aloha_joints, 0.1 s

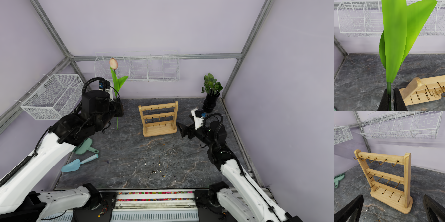R joints 15 53 33 10 -24 5, 313 -159 269, 78 61 -15, 59 -79 -15, 93. L joints -36 73 85 -40 -32 -16, 347 165 379, 91 -2 -42, -2 -100 1, 4. Camera -51 -60 791, 64 -1 -77, -2 -100 0
[-0.623, 1.273, 1.481, -0.704, -0.550, -0.277, 0.05, 0.257, 0.926, 0.583, 0.176, -0.415, 0.080, 0.99]

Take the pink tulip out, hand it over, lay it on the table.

[-0.855, 1.257, 1.252, -0.399, -0.730, -0.629, 0.00, 0.459, 0.838, 0.710, -0.265, -0.457, 0.136, 1.00]
